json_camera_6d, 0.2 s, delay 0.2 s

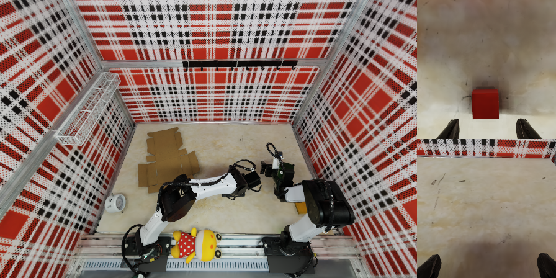R 349 131 940, 3 -44 90, 100 -1 -4, 90. L 115 263 865, -2 34 94, 100 -1 2, 52. Camera 882, -1 -63 -77
{"right": {"position": [0.349, 0.131, 0.940], "rotation": [-0.022, -0.896, -0.443, 0.999, -0.007, -0.037], "gripper": 0.090}, "left": {"position": [0.115, 0.263, 0.865], "rotation": [-0.016, -0.939, 0.344, 1.000, -0.008, 0.023], "gripper": 0.052}}

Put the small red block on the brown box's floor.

{"right": {"position": [0.349, 0.131, 0.940], "rotation": [-0.022, -0.896, -0.443, 0.999, -0.007, -0.037], "gripper": 0.090}, "left": {"position": [0.113, 0.272, 0.883], "rotation": [-0.041, -0.941, 0.336, 0.999, -0.029, 0.040], "gripper": 0.052}}
